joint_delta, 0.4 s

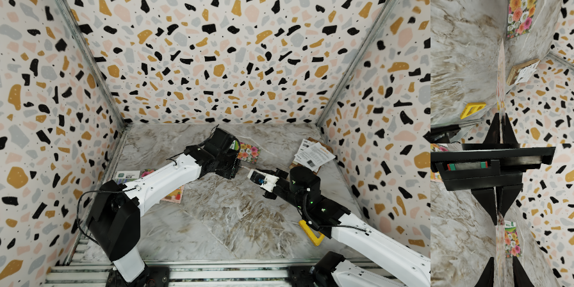R joints 32 60 34 3 -3 -44, 294 -101 212, 74 55 -39, 65 -43 63, 21. L joints -41 102 83 -29 13 -106, 340 -40 192, 35 -60 -72, 74 -29 60, 4. Camera -55 61 795, 64 -2 -77, -1 -100 1

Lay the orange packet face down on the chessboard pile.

R504507500506503500491 L500500500500500500496
